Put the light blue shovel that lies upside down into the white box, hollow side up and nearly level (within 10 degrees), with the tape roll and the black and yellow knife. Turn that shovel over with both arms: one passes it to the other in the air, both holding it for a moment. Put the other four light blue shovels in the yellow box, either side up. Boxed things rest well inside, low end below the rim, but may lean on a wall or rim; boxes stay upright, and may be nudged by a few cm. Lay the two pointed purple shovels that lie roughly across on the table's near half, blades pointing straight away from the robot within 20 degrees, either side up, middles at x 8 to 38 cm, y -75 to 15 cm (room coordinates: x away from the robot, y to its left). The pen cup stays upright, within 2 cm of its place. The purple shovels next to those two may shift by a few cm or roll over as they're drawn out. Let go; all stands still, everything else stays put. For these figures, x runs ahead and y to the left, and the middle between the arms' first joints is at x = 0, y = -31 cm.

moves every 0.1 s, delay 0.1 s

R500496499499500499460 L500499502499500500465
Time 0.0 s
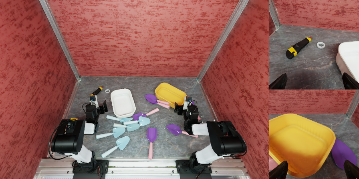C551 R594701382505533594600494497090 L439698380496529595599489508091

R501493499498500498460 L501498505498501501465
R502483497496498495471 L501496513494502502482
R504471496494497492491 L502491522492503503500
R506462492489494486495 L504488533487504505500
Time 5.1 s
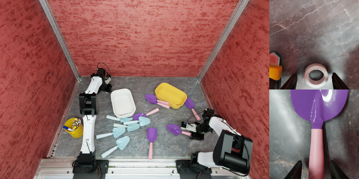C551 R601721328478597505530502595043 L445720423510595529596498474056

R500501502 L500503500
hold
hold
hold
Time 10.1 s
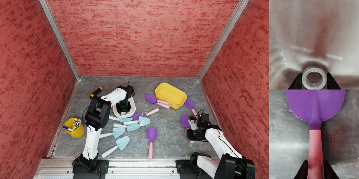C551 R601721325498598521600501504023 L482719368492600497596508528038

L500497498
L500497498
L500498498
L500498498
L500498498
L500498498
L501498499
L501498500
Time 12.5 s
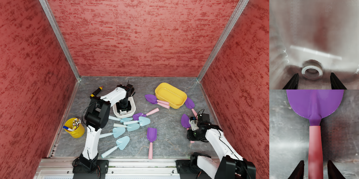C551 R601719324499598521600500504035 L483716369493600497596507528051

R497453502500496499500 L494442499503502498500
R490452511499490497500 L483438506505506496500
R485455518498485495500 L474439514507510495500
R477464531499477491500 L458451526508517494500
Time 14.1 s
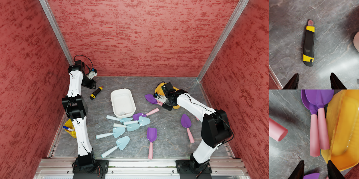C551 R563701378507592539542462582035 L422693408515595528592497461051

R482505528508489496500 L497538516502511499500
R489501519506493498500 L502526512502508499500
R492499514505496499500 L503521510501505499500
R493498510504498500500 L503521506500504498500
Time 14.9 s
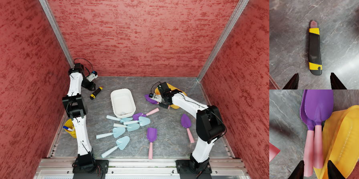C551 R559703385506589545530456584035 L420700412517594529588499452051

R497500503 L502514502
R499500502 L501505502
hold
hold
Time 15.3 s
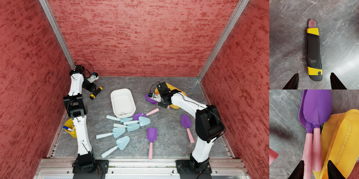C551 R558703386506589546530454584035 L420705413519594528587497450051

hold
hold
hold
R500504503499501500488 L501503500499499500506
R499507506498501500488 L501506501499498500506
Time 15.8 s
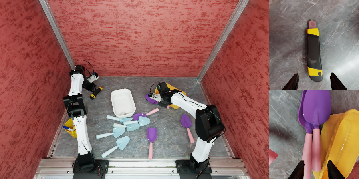C551 R558703386506588546530454584033 L420704413519594528587497450052

R500517512496503500493 L502515504499496500500
R501525515495504501500 L503524506498494501500
R503530515495504501500 L504530508498494501500
R505532513496503502500 L505531510499494502500
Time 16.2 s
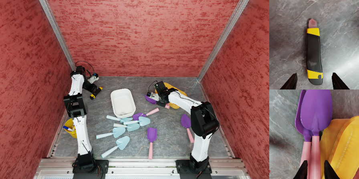C551 R556709390507590544530456585024 L421708413519594527588496452056

R506525511498503502500 L504529510500495502500
R504519510500502503500 L501525510500496502500
R502514507501501503500 L499519510501497502500
R501512505501501503500 L499517508501497502500
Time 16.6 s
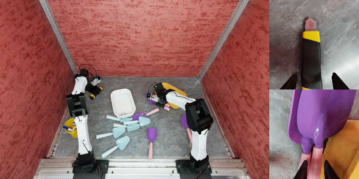C551 R557717393509590542531458585024 L423717415518595526589496454056

R502513501 L499511506501497502500
R504513497 L499508504500497502500
R505512495497501501500 L499505503
R505511494497501501500 L499505502
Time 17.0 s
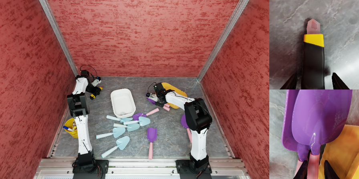C551 R556718395508589544531456584024 L422720417518594528589496454056

R505511494497501501500 L499503502
R506511494497501501500 L499502502
R506511493496501501500 L499502502
R505510493496501501500 L499502502
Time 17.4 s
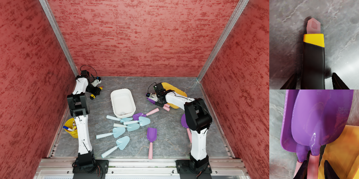C551 R556718396507589545532455584024 L422721417518595527589496455056

R503507494497501501500 L499502502
R501504495 L499502502
R500501497
hold
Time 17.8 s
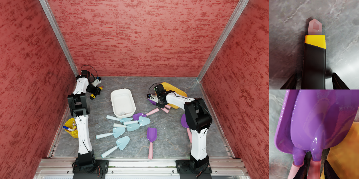C551 R557720394507590542532458585024 L422721417516595527590497456056

hold
hold
R500499499499500500476 L500501499500501500460
R500499499500500500476 L500501499500501500460
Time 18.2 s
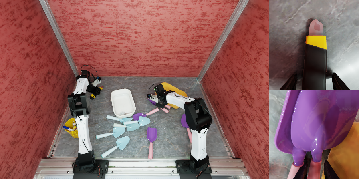C551 R557721394507590542533458585021 L422721418516595528590498457047

R500499500500500499483 L501501498499501499462
R500499500500500499483 L501501497499501499464
R500499500500500499483 L501501497499501499464
L501501497499501499464
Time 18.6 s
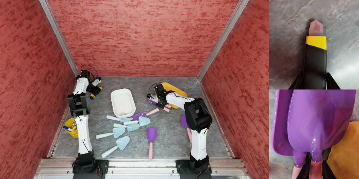C551 R557721394507591542533459585018 L422721418515595528590499457037

R499496501500501500490 L501497497
R498494501500502500490 L501493497
R494486501500505500490 L501481498500500499490
R490478504501507500490 L501468499502500500490
R489465505503509501490 L505448498504499500490
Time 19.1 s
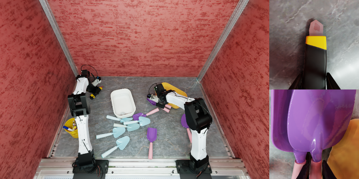C551 R558719393508592539536460585018 L422720417516595527590497457037

R488457502503509501490 L508431499506497501490
R494453487500512501490 L519416494507493502490
R500448475498515502490 L530405489508488503490
R508448455497522503490 L545407478505481504490
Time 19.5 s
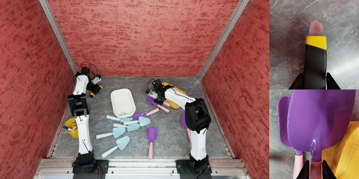C551 R554710392510592538544462581018 L425711416515596525591497459037

R514445440497527505490 L555414470503475504490
R519453426497534505490 L561438460499469505490
R525468415496538505490 L561459454497465506490
R529488409494541503490 L556481450497461509490
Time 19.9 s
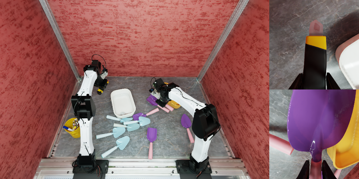C551 R557696375514594530565468569018 L446692408506596526597501475037

R531500409495543501490 L552491452499460511490
R529512416497542499490 L541499458502462512490
R528520422500541498490 L533503465506464513490
R524527437502536497490 L518505475508470511490
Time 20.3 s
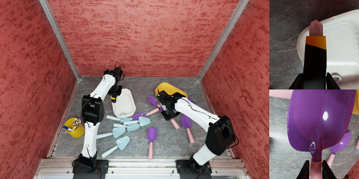C551 R567698346523596514587473542018 L468698392489598514599511502037

R521530449504532497490 L510503484511475509490
R513530468505524498490 L499503497512482505490
R507529482507517500490 L495505504513487503490
R500525496507511502490 L494508508512492502490
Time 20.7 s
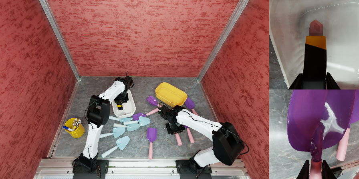C551 R575709327533595503593467517018 L474709384477597510596520520037

R497523503507506503490 L496510510512494501490
R495520506507503503490 L496506513512496500490
R495521506505501502490 L497504513511497500490
R496516505504500501490 L497497513510497500490
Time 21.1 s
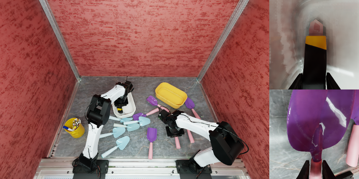C551 R576717325532595504594468509018 L473718384476596512595521525037

R496511505503499501490 L497495509508498500490
R497505504503499501490 L497492506506498500490
R498502503 L497491504505499501490
R499502501 L496491502504499501490
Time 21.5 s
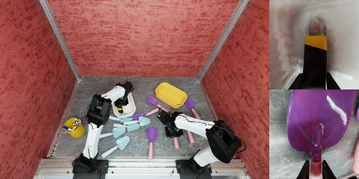C551 R575720326531595506595469508018 L473719385476596515594519526037

L496491502504499501490
L495491502504498501490
L496491502504499501490
L496492502503499501490
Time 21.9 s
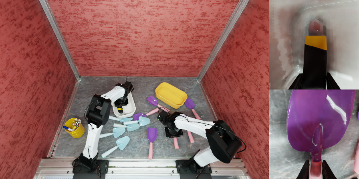C551 R575720326531595506595469508018 L473719385476596516595519527037

L497492502
L498493502
L499493502
L500493502
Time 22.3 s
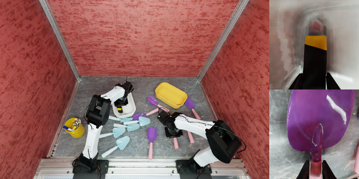C551 R574720326530595507595469509018 L473719386475595518594520528037

L501494502
L501494502
L501496501
L501498501
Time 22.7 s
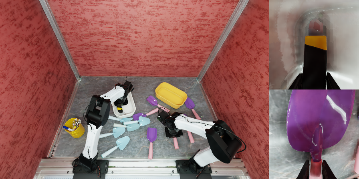C551 R574720326531595507595469509018 L473717386475595519594519528037

hold
hold
hold
R500499500500500500535 L501500500500500500514
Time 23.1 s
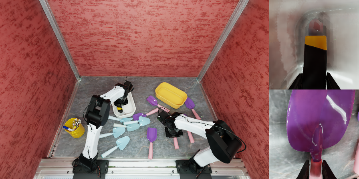C551 R575720326531595507595468508018 L473717386475595519594519528037

R500499500500500500535 L501500500500500500514
R500499500500500500526 L501500500500500500513
hold
hold
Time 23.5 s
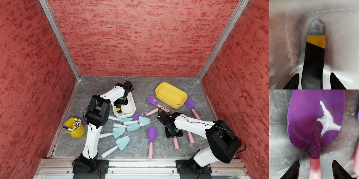C551 R575720326531595507594468508051 L473717386475595519594519528049

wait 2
R499497500 L501497499
R498495499 L502494499
R496487499 L503483498
R494480500 L504474496
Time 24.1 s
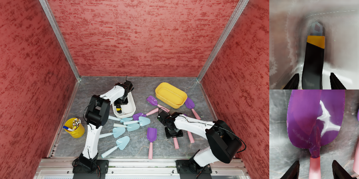C551 R575720326532595507594468509051 L473716386475595519594519528049

R490469504502502504500 L504458494
R488462506504503507500 L504448492500501500500
R484458510507506512500 L499441488499507499500
R480458512508507517500 L494440484497513499500
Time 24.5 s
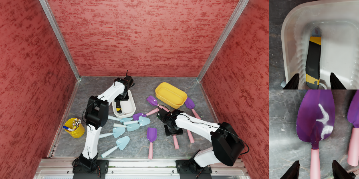C551 R572712328528595510595471507051 L475702388477595523594516529049

R475459518510510525500 L488447479494525499500
R470460524513511530500 L486454477492536498500
R466459531516511535500 L481468474489547498500
R461457536518510538500 L479477474488555498500
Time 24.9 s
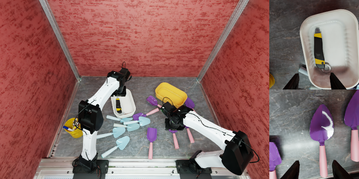C551 R566700333510597520599491496051 L472682383485595528599514509049

R457454541521508541500 L482490472489562498500
R455450544522507542500 L486500471489566498500
R455446546525504542500 L489508471491569497500
R456444546526502542500 L492510473493570495500
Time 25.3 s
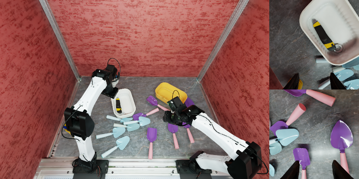C551 R556689343480591537596526487051 L463674375499597524590511458049

R458443545527500542500 L493517473496570493500
R460441543528498541500 L495520473498570491500
R462437541530496540500 L496530473502569489500
R464432538532494539500 L498535476507568488500
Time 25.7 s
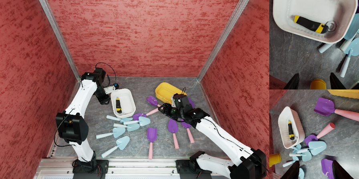C551 R546679354454570555580559491051 L457677365514598513550504413049

R468428534533493537500 L500547480511561487500
R472425530535492535500 L503552487515554486500
R477429524533491530500 L506553495515543487500
R481435519530491525500 L508549502515533488500
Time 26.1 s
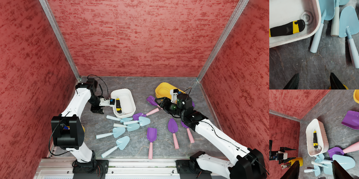C551 R538667363436540566558581508051 L453692355528596505500505400049

R486446513524492519500 L509537507512522491500
R489456508520493514500 L510527508509514492500
R493466504516495510500 L509516508506509493500
R496474502512496507500 L508512504503506494500
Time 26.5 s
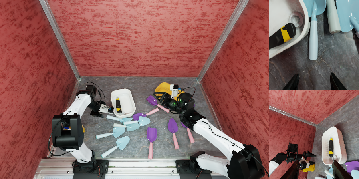C551 R534657367429518568544587523051 L453702355533594509480516403049

R498481501510497505500 L508510500500504494500
R498484501508497504500 L508511497498503494500
R498486501508497503500 L508511495497503494500
R498486501507497503500 L507511495497503494500
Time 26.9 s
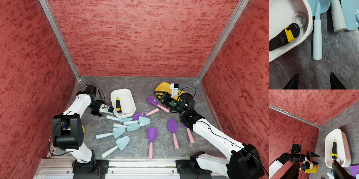C551 R534655367428513568541587527051 L454702357534593511478520404049

R499487500506497502500 L506510495497502495500
R499490500505498501500 L504507497498501496500
R499493500504499501500 L503504499
R499495500503500500500
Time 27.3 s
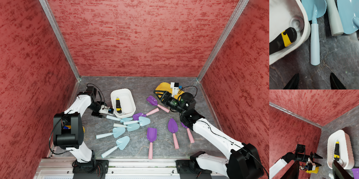C551 R533652367426509567539587531051 L455704356538592509477519404049

R500498500
hold
hold
hold
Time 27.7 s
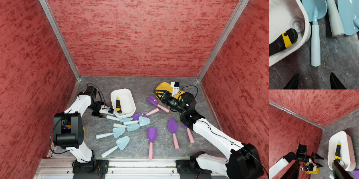C551 R533651368426507567538586533051 L456704356539592509477519405049

L500504499499500500490
L501508500499500500490
L504518500499500499495
L507525501499500498500
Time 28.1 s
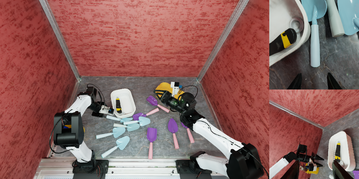C551 R533651368426507567539586533051 L456706356539592508477518404040

L511529503499500497500
L513529506
L514523508
L514518508
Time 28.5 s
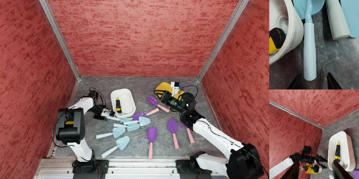C551 R533651368426507567539586533051 L457716355541591505477515404040

L511511508503498499500
L508508506
L505503504
L504501504
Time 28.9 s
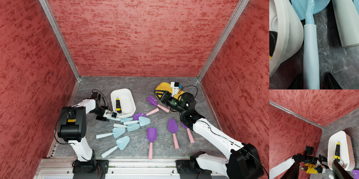C551 R533651368426508567539586533051 L459720356541591507477518404040

L504500501
L504500500
L504500499
L504500499
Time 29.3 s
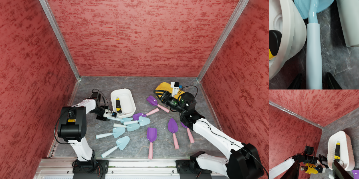C551 R533652368426508567539586532051 L460720357541591508478519404040

L504500499
L502500500
hold
hold
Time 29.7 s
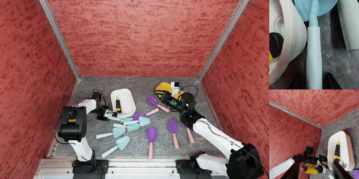C551 R533652368426508567539586532051 L461720357542591508479518404040

hold
L500500500500500500460
L500500500500500500460
L500500500500501500476
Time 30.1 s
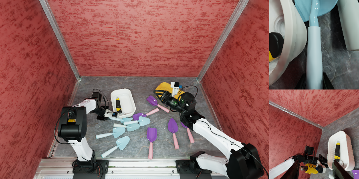C551 R533652368426508567539586532051 L461720357542591508479518404024

L500500500500501500476
L500500500500501500476
L501497499
L501495498
L503488494
L505480491
L507466488502500500490
L507453487
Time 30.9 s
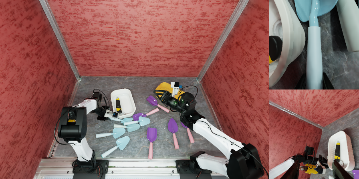C551 R533651368426508567539586532051 L462719356542590506478517404024

L507439490502498499490
L507431492500496499490
L513422499499491496490
L518418499497486493490
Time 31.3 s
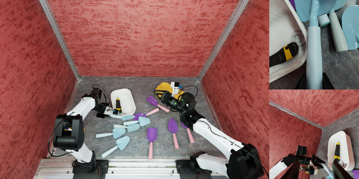C551 R533651368426508567539586532051 L464702355543590510479520404024

L529419503494478486490
L537422504491471480490
L548434506486466473490
L555442510483462467490
